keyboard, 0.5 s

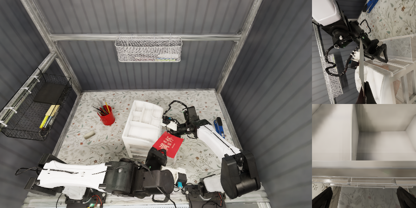R 38 722 383, -83 54 10, 14 5 99, 96. L 27 562 216, 44 48 76, -25 88 -41, 2. Camera 886, -1 77 63, 100 1 0

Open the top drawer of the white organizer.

R> a13 s1 q1 L> x2
